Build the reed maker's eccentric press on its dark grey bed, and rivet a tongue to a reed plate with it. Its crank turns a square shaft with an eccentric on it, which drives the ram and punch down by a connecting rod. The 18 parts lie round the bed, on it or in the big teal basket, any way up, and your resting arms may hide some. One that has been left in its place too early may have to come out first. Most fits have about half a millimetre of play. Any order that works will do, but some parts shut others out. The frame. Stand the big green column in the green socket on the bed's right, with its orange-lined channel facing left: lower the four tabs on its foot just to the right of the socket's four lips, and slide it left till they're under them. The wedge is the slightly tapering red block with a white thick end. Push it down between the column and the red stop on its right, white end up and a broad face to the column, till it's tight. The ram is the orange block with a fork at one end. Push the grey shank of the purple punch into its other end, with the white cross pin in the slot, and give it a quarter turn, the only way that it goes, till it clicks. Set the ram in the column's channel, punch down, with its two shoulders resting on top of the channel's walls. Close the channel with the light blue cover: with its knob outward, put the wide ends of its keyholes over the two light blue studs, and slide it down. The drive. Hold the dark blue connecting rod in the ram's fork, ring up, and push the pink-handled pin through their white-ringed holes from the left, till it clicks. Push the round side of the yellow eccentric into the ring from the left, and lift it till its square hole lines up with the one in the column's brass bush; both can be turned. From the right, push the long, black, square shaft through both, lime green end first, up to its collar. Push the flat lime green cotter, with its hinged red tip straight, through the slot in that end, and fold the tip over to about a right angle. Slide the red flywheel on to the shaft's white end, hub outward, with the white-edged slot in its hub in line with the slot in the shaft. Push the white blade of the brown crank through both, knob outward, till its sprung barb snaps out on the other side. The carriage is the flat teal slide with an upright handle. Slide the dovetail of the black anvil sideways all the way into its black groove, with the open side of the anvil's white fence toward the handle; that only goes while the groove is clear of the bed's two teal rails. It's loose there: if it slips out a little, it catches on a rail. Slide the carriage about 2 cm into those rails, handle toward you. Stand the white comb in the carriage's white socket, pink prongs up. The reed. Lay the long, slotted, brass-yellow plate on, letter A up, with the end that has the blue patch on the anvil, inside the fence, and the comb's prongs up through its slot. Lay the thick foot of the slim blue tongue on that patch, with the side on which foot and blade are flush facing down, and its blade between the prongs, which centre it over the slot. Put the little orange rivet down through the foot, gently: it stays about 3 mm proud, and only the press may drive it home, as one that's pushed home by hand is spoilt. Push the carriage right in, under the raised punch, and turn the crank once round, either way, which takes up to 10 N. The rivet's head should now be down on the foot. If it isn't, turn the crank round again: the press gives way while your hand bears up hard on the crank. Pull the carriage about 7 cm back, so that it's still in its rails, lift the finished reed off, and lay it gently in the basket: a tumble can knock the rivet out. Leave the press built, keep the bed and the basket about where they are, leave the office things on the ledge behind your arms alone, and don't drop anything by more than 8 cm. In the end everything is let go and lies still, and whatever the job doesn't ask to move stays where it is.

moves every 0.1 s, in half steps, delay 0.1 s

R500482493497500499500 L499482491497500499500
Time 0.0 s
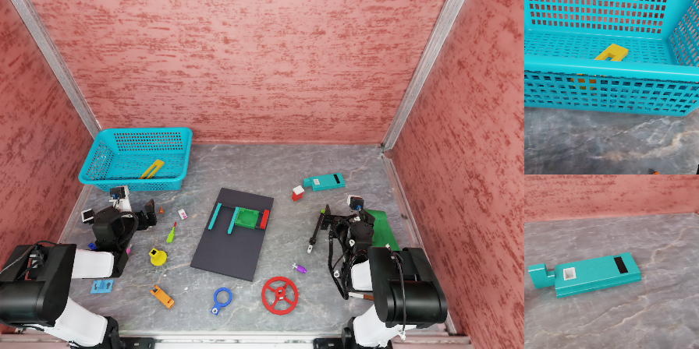C551 R565693377506523597600501493095 L403696382493532594599495509096

R500462486493500500500 L499464484493500500500
R496436483493498500500 L505434478493502500465
R493424486491498501500 L511414481493504500465
R484442494481494500465 L520424487484506501480
R478466495468492499465 L526446488472508502500
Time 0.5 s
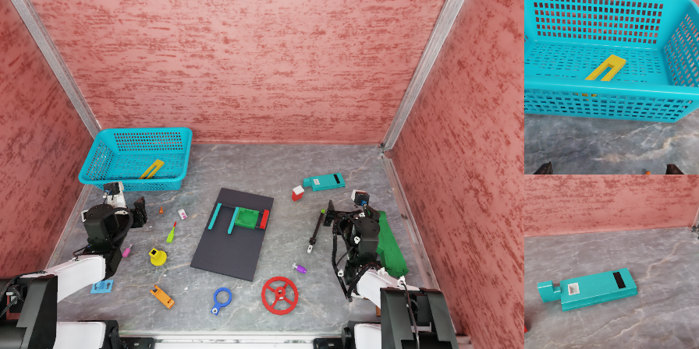C551 R565680374507523597600502493080 L403682379493532594600495509061

R467482493458488499481 L533470481462512501500
R461484488454486499500 L536478471456514503500
R460480476453486498500 L539476457454514504500
R458478465453484498500 L541470449456516505500
R458476451451484499500 L542466436456518505500
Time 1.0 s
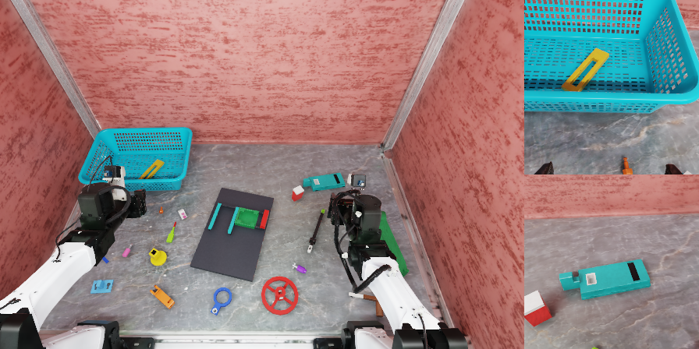C551 R559672374501543590600500499061 L410673376500551586600497502061

R459474441450484497500 L538468427454518506500
R461472427450484497500 L536468414454518506500
R465470418451484494500 L533468404454518506500
R476482427462488497500 L523480418463514505500
R480484422462488497500 L518480414466514506500
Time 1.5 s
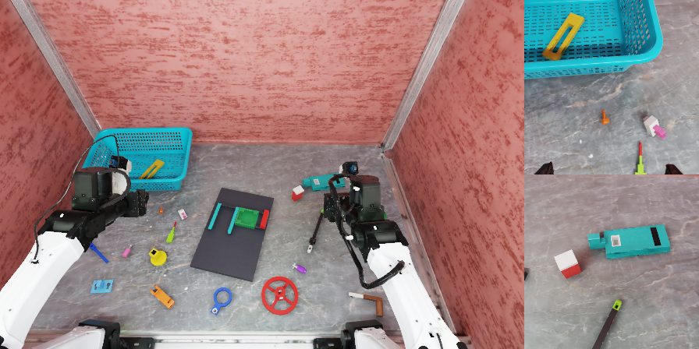C551 R552664366494564577600499508061 L416664366506568573600499493061

R483482416462488497500 L516480408466514506500
R481474421466488496500 L515474414470514505500
R483466416469486497500 L513464407472514504500
R486474406466486496500 L509466401470514505500
R488472402465486494500 L509466398470514505500
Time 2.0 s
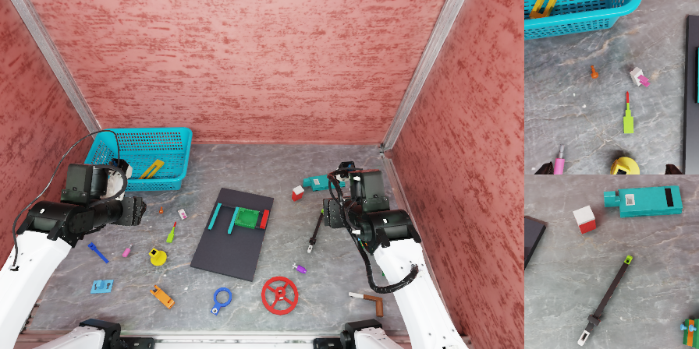C551 R549659354492577563599499514061 L419659353508580560599500487061

R490470398466486496500 L505468396470514505500
R493472402469488497500 L502474401473512506500
R497480408471490495500 L498480410474512505500
R496484418473490496500 L499484422479510504500
R499486429477492498500 L498486432483508504500
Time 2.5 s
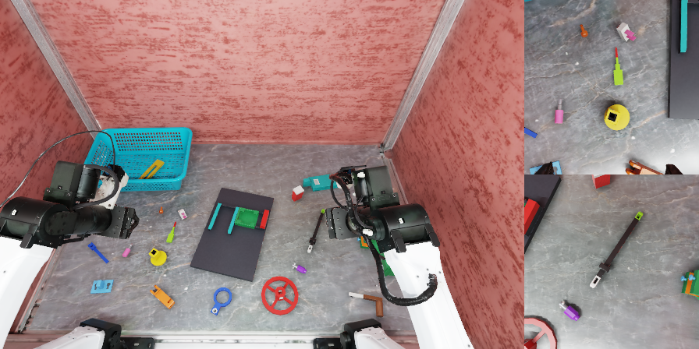C551 R548653340491586551598499519061 L420653340509587549598501481061

R499488441482492498500 L500488442485508503500
R499490448484494498500 L499488451489506502500
R497492456487494499500 L497488459491506501500
R498490461490494499500 L498490461491506501500
R498490468491494501500 L498490468494506502500
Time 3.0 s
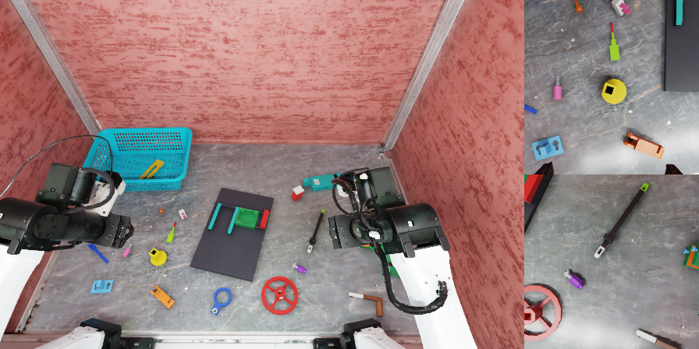C551 R548651334491589544598499521061 L420651333509590544598501478061

R497488471493494500500 L499490469494504502500
R496488469493494500500 L499488469496504501500
R498488468493496500500 L499488469496504501500
R497492473493496500500 L500488474
R497494478494496499500 L499492477
